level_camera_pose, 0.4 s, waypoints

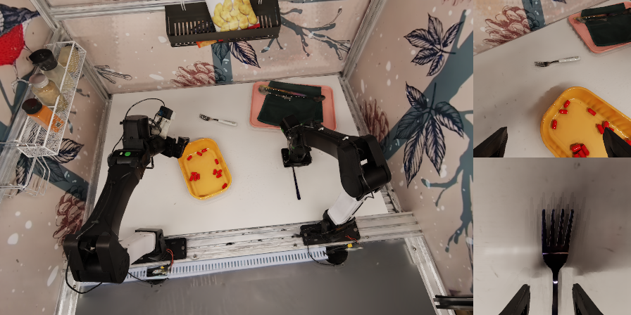R 201 920 459, 2 100 2, 100 -2 8, 39. L -225 734 482, 35 62 70, 90 0 -45, 88. Camera 945, -2 88 48, 100 2 0
R550730365502600502600498508039 L444683371535562570590500455088

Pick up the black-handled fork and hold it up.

R551734364500600501600500510039
